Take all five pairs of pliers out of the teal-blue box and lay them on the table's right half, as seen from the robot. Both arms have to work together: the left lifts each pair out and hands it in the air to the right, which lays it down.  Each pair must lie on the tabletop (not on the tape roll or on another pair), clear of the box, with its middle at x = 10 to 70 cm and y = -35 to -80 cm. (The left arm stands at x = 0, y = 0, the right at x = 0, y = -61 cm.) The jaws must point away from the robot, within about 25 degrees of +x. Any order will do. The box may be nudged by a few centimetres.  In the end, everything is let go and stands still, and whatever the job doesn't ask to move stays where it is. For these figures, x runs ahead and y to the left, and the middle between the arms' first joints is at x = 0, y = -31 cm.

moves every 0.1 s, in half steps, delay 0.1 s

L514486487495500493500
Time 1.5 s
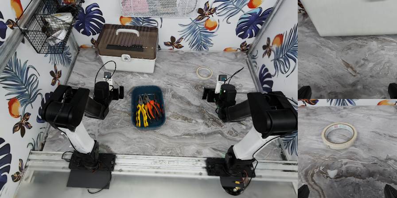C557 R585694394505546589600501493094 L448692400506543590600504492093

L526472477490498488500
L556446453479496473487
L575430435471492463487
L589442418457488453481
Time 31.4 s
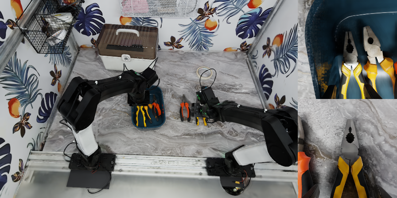C557 R563702365501586551600502496068 L484696372492598518600507504033

R507458472513498506500 L495556519482494513500
R510424453515498503506 L496528501489498508500
R512418431503500495506 L494510499495498505500
R516440420485500486508 L494500499
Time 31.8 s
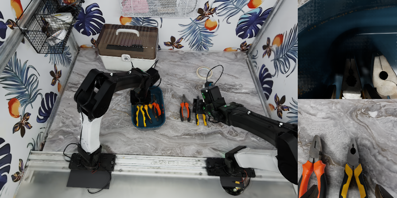C557 R562686365495575565600509498074 L484704375487598512599512506033

R520458421472504481505 L494496499
R526498434470506479500 L494496499
R530528442470506481500 L492496499
R531544449473504485500 L494498499
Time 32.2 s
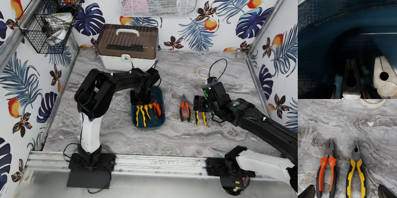C557 R561676360497577564600506497078 L484704375487598512599513507033

R525538461479504488500 L496498499
R518532468482502491500
R517530470484502491500
R513526473486500492500
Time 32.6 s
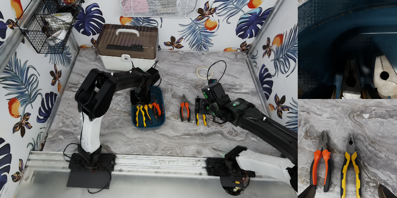C557 R563678358500580560600503496078 L484704375486598511599513507033

R510522480489500494500
R506518487493500497500
R502514491
R501508496
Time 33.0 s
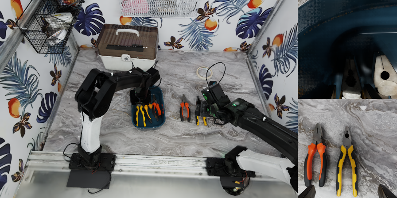C557 R564681355503583556600500495078 L484704375486598511599513507033

hold
hold
hold
L503484508
L509468515
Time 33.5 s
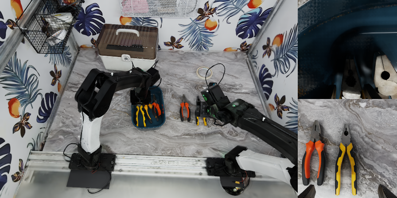C557 R564681355503583556600500495078 L484703375485598511599514507033

L508480513498500500500
L506502509496500501500
L500526500494500501500
L502532500492500501500
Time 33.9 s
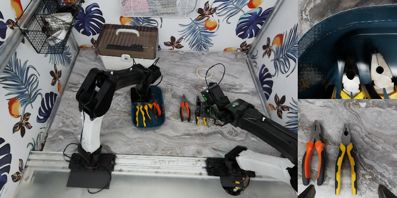C557 R564681355503583556600500495078 L483701375482598507598517506033

L507526505
L507522505498502498500
L507516503
L506514501
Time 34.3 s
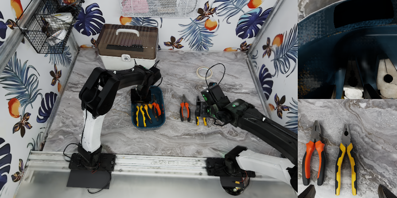C557 R564681355503583556600500495078 L483704376481598506598519506033

L506512501
L508512501
L508512501
L506512501
L508510501
L508508499
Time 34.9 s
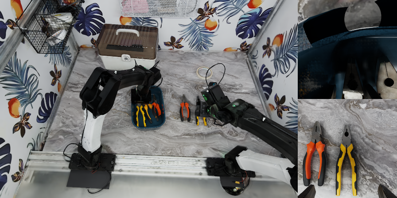C557 R564681355503582556600500495078 L483704376480598506598519506033

L506506499
L506504497
L506504497
L504504497
L502504498
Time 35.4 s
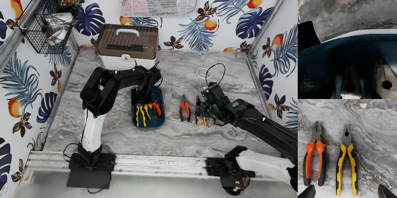C557 R564681355502583556600500495078 L483705376481598506598518506033

L502502498
L502502498
L501502496
L501502496
L501502496
L499502496
L499502496
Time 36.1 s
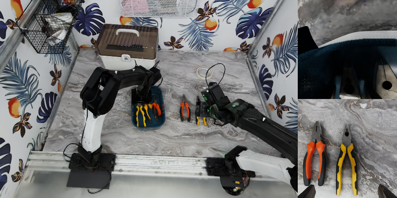C557 R564681355502583556600500495078 L484705376482598507598518506033

L499502496498500500468
L499500496498500500468
L499500494498500500477
L497500494498500500477
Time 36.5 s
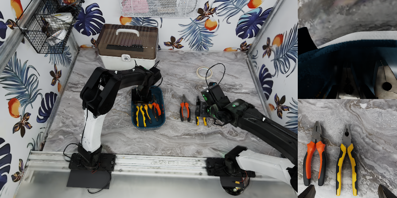C557 R564681355502583556600500495078 L484705376482598507598518506024

L497500496498498500477
L509440502512500488490
L522380508528502476490
R490496500498498511500 L534332506540506464490
R480490500498496523500 L541292515553506456490
R459478499497494547500 L548306518548506440490
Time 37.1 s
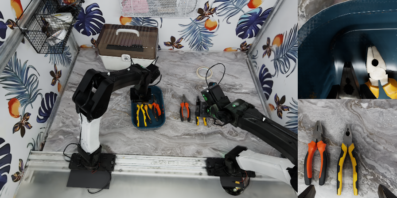C557 R563681355499583556600504496078 L487690375496599516600503505024

R445468500496492566500 L548340516538504430490
R433464500494488578506 L546386518524504422490
R422464498493484585506 L550406527520502413490
R418464495492482589505 L558404536521502405490
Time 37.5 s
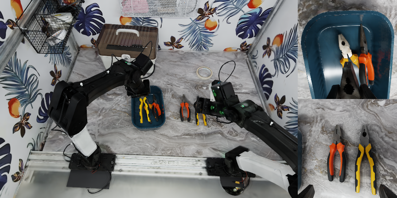C557 R558676356472579555594535497084 L490678372526594520596473504024

R413460494492480591500 L568390538524504398490
R413452494493480595500 L577374541527506393490
R412444496495480594500 L579364542531506391490
R414438498497480596505 L579370542529504391490
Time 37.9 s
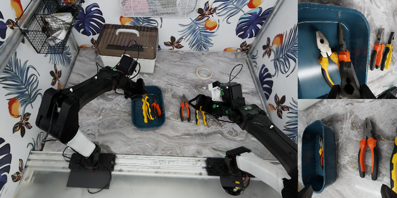C557 R548674355439563549571571497086 L495676372560578519578438508024

R416430499499482596505 L577374543527504391490
R421424502499482596505 L577372545525504392490
R425418504501484595500 L574366547527504391490
R434414506506486586500 L568370546529502403490
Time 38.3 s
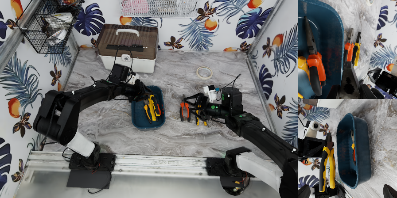C557 R538671355417533544534594494092 L502676373585549519547413514024

R442410503510486577500 L559376544528502411490
R460410503515490558500 L543376537532502429490
R478418502519494539500 L532374531535502445490
R490430500519496525500 L523372526537502459490
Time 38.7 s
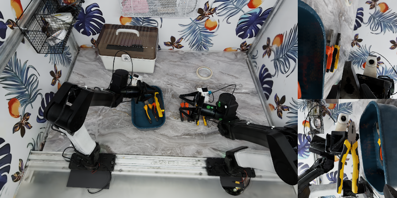C557 R531666356409509541507599492092 L507676376594527520524405519024

R493456495515496514500 L517378523537502469490
R495476495507496507500 L514394520534500475490
R495488495505496503500 L512404520531500478490
R495494497 L510408521531498480490
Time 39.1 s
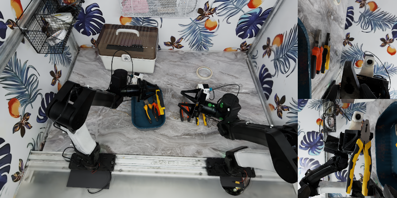C557 R531660356409502541501600498092 L508672377596521520518403516024

R497498496 L508412519531498482490
L507420517530498484490
L505432513526498487490
L504452509521498490490
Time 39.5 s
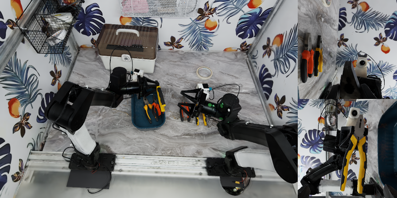C557 R531660355408501540501600499092 L509664378597514522512401508024

L501476506511498496490
L501494504
hold
hold
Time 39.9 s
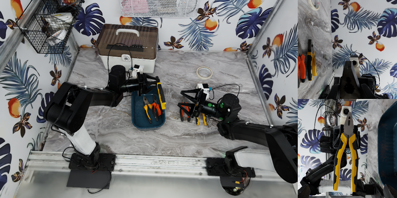C557 R531660355408501540501600499092 L509660379597510523510401503024

L499502504
L499502504
hold
hold
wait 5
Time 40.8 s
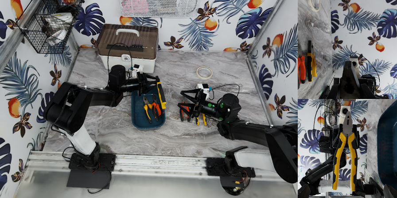C557 R531660355408502540501600498092 L509660379597511523510401503024

hold
R474496511496500501500
R447494522494498499500
R414490538492500499490
R399480557494506501490
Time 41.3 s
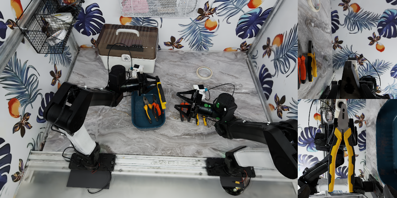C557 R523661355406505535503600495088 L509661379597511523510401503024

R413482559496510501488
R435486555496512503493
R469488540498512502486
R487488529499510504489
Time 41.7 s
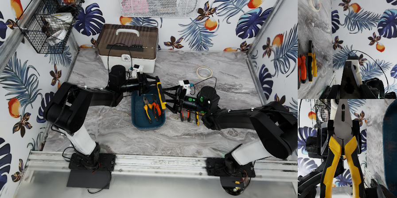C557 R510661361407507535505600493072 L509661379597511523510401503024

R497484519501508504494
R497484517501506504500
R497484515501506504500
R496484513501504504500
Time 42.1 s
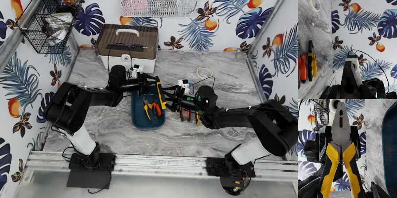C557 R510661362407507537504600493066 L509661379597511523510401503024

R496486511499504504460
R497492507499502504460
R498496502498500502460
R498496502500500502460
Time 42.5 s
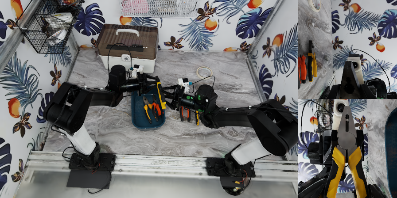C557 R510660363408506538503600493052 L509661380597511523511401504024

R500496502500500502460
R500496502 L500498498502502498524
R500496502 L497498496502502498524
R527496491502502500490 L484498493500502500521
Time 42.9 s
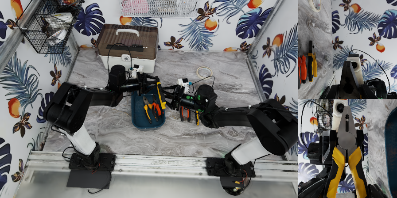C557 R510661363408507538503599490052 L509660380597510523510401502046

R556488482508502497490 L471506487
R597504476511504473490 L457514477496500513500
R631528480515510450490 L442530474494496523500
R633544483522508431490 L454562470485494541500
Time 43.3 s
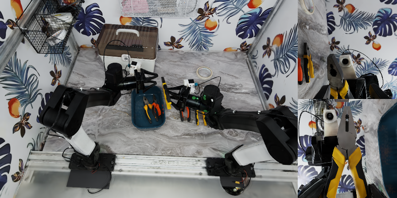C557 R523661364412514546511599490052 L504653379596508525509401495047

R620558480524502418490 L469596467476492555500
R610572478520500409490 L481614473469490565500
R609568482519498407490 L482614479470486569500
R613556485525500406490 L480612477470486571500
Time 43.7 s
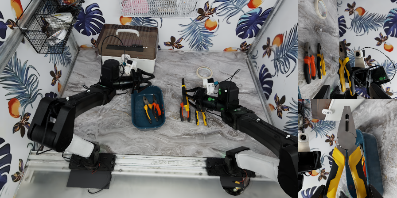C557 R542670363428544553548587493052 L502656377592527529530405497047

R617548493527502405490 L475614474473484572500
R619542496529502405490 L471612473473484574500
R622536502529502405490 L466608472475484576500
R628530509531504405490 L462602472475482576500
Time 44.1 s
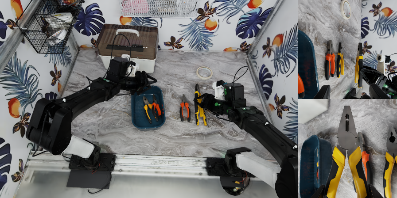C557 R560680362456567560582558495052 L503661376579552533554416503047

R630528512531506405490 L458604471476482578500
R626546511520504411490 L456612472474482578500
R621566508509504417490 L452616470474482580500
R588570512497498438490 L447614469475482582500
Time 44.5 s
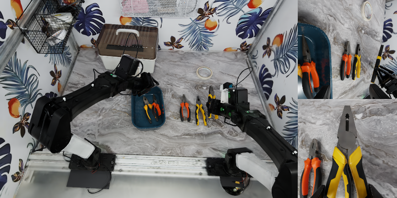C557 R578689362489576564598519494052 L503666375561571536574433509047

R556568516488494457490 L445608467476482582500
R528548521487492476490 L443600468476480580500
R514534522492494487490 L439596469478480577500
R509514525499496492490 L435588469479480571500
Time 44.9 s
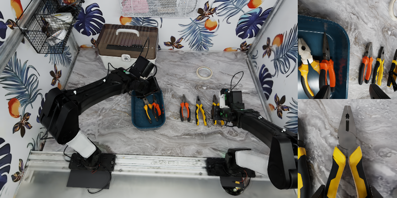C557 R585703360502587550600502494052 L504673374537585537588455515047

R505500529501496496490 L435582469479484565500
R504492532506496497490 L436570471481486552500
R503496526504496497490 L442560472483490542500
R503494518506496497490 L446554471484492534500
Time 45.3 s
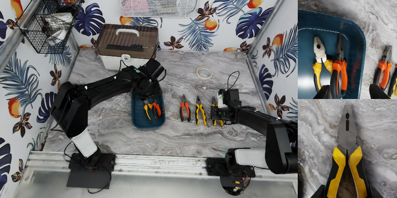C557 R585705362502588547600500494052 L502676373522591536593470520047

R503494514506496499490 L452550472485494529500
R502494510506498499490 L456548473485496527500
R502494510 L456548473485498527500
R502494510 L461546475484498525500
